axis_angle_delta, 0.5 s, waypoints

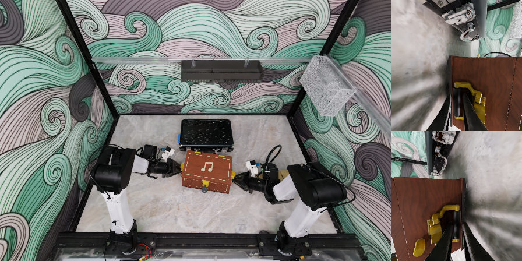R 274 -137 31, 42 81 -42, -8 -43 -90, 19. L 325 115 33, 15 -89 -42, -7 -44 90, 21. Camera -139 40 871, 65 1 -76, 0 -100 0

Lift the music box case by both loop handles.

right position: 0.4 0.1 -0.2; rotation: -0.42 0.00 -0.91 0.8; gripper: 2.0
left position: -0.4 -0.2 -0.3; rotation: 0.35 0.93 -0.13 0.2; gripper: 2.2
